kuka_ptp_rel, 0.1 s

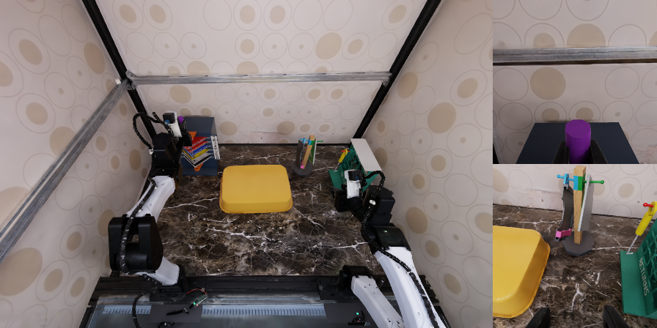R joints -3 41 38 -21 -11 -6, 287 -286 236, 90 15 -41, 17 -99 0, 40. L joints 1 89 67 28 2 0, 507 306 370, 100 -3 9, -3 -100 0, 17. Camera -123 54 879, 64 0 -77, -1 -100 -1

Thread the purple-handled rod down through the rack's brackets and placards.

R: GRIP(40.4)
L: PTP_REL {A1 0.04, A2 0.00, A3 -0.12, A4 0.55, A5 0.04, A6 -0.05}
L: GRIP(15.8)
